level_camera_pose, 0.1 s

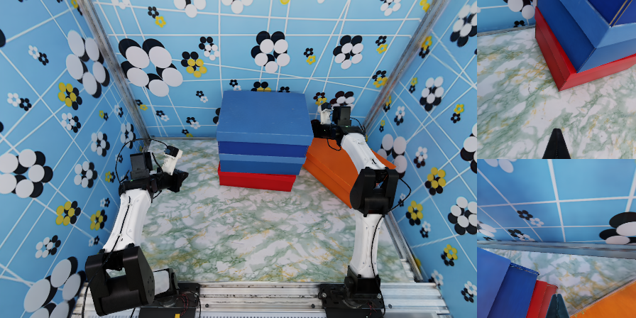R 331 697 749, -34 59 73, 93 32 18, 0. L -198 673 475, 51 58 63, 85 -23 -48, 0. Camera 885, 0 77 63, 100 0 0
R583674437466559573593532518000 L451668369551558563585477452000

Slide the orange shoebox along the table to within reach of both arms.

R584678446481555581598516512000 L445668363539558572590495456000
